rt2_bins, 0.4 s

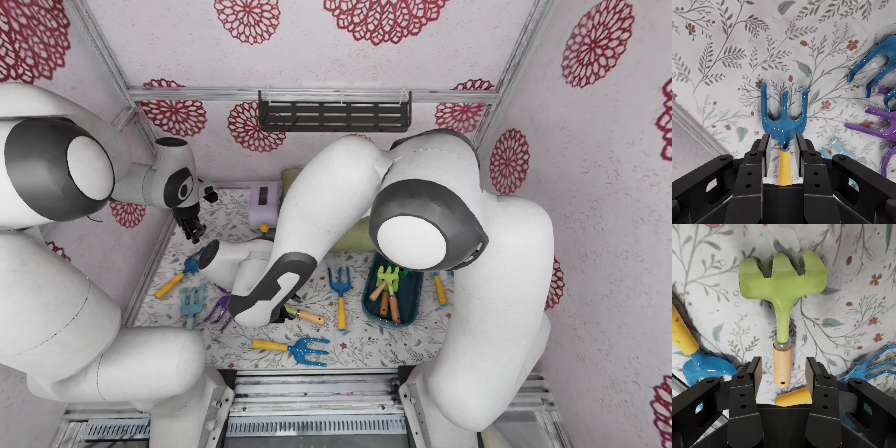R 209 72 72, 2 -44 -90, 94 -31 17, 40. L 426 401 129, -14 17 -97, -58 -81 -5, 23. Camera -129 -35 868, 63 -2 -78, -2 -100 1

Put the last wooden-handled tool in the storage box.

0 128 125 121 129 128 126 136 128 128 128 128 128 128 188
